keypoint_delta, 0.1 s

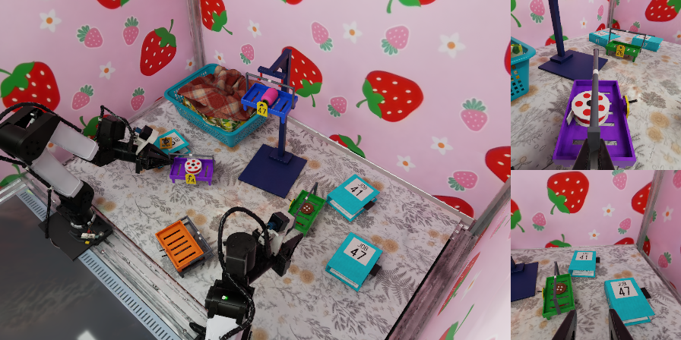R 81 797 492, 71 17 68, 69 0 -72, 29. L -276 920 832, 97 24 -6, -6 -4 -100, 8. Camera 1025, -1 76 65, 100 1 0

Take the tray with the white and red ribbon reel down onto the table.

R500500500497500503503500497 L482514498502496513500494498
